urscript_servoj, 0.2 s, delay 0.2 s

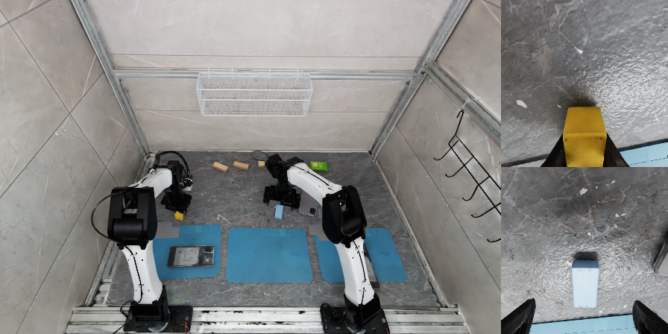R joints 28 128 107 -67 0 38, 391 -97 50, 2 1 -100, -19 -98 -1, 92. L joints 0 116 82 -57 0 16, 374 308 26, -2 -1 -100, -26 -97 1, 28. Camera -133 31 891, 66 -1 -75, 1 -100 1
servoj([0.4956, 2.2417, 1.8720, -1.1769, 0.0003, 0.6713]) # right
rq_move(2) # right
servoj([0.0029, 2.0179, 1.4242, -0.9897, 0.0076, 0.2754]) # left
rq_move(177) # left

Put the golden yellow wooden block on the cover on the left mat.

servoj([0.4614, 1.9580, 1.5184, -0.8846, 0.1846, 0.6567]) # right
rq_move(0) # right
servoj([0.0755, 1.8765, 1.3508, -1.0453, 0.0006, 0.6441]) # left
rq_move(208) # left
